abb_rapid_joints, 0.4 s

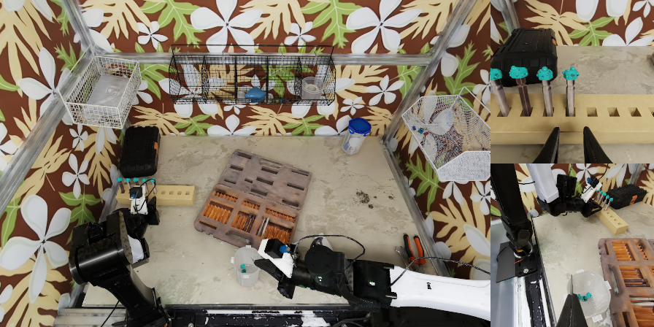R joints 76 57 41 -8 7 3, 101 28 228, 32 85 -42, 93 -36 -2, 2. L joints 25 100 18 65 24 7, 372 395 73, 96 -3 -28, -2 -100 2, 22. Camera -116 60 885, 63 0 -78, 0 -100 0
T_ROB_R: MoveAbsJ [75.6,56.6,40.7,-8.3,6.9,3.1], vmax, fine, tool0;
T_ROB_R: g_MoveTo 2.1;
T_ROB_L: MoveAbsJ [24.7,99.9,18.4,65.0,23.8,7.3], vmax, fine, tool0;
T_ROB_L: g_MoveTo 22.3;

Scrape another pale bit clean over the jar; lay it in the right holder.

T_ROB_R: g_MoveTo 0.0;
T_ROB_L: MoveAbsJ [24.9,99.7,18.7,66.0,24.4,7.8], vmax, fine, tool0;
T_ROB_L: g_MoveTo 23.3;
